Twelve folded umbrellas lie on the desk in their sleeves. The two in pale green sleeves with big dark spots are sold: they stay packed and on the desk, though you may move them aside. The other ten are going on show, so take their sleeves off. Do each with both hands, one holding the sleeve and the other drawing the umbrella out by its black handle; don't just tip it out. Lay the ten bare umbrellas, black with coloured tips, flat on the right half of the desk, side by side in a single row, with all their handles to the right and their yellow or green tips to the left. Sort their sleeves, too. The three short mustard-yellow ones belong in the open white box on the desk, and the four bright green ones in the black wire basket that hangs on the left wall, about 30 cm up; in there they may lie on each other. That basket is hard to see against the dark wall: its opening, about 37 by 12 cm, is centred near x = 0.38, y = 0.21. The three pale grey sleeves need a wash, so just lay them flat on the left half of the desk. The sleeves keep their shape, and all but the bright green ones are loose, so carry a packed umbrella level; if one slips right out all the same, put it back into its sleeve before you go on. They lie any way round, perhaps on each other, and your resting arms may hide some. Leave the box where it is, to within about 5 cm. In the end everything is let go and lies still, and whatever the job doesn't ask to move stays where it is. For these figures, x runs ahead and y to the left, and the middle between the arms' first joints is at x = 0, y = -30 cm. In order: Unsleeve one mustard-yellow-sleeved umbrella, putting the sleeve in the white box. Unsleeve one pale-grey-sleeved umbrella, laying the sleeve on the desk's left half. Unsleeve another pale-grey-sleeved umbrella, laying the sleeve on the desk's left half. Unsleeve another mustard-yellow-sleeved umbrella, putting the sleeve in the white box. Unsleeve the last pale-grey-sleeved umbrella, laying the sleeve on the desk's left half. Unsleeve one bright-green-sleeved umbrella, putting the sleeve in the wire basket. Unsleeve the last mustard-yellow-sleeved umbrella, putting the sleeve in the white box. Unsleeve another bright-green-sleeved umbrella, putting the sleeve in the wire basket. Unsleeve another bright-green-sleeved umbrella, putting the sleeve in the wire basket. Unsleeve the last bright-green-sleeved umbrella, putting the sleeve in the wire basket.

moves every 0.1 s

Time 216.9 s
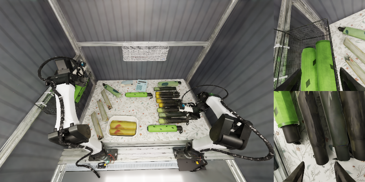C551 R598674327472596496527512595050 L397607371469564570586550492062

R490493499500516499500 L528489496506501500500
R490494499500517499500 L530489494506500500500
R488494500500519499500 L536490493506501500500
R491495502501515499500 L527487494506500501500
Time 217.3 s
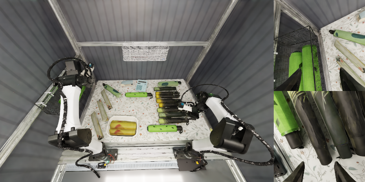C551 R596672326473596498541513590050 L410608371475565572586549486062

R491495503501516499500 L525491492505500500500
R491496504502517498500 L525495489505500499500
R490495504502518498500 L532500487503502498500
R492496504503515498500 L525496490504501499500
